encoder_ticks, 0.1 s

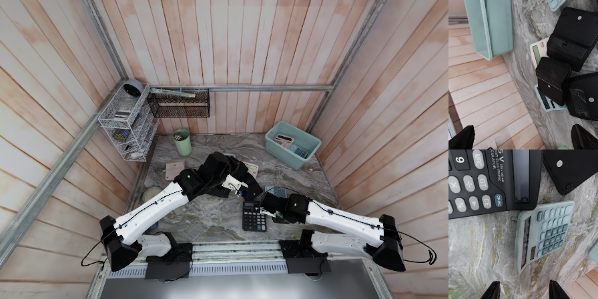R joints 59 62 45 -66 27 -24, 152 -193 118, 43 -13 -89, 89 -11 44, 42. L joints -50 74 74 -39 -5 87, 254 22 283, 57 -53 -63, -44 45 -78, 86. Camera -120 66 893, 63 -2 -78, -3 -100 0
2723,2749,2556,1299,2353,1770,42,1475,2892,2890,1602,1989,3035,86

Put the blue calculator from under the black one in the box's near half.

2758,2715,2520,1350,2445,1822,42,1475,2892,2890,1602,1989,3035,87
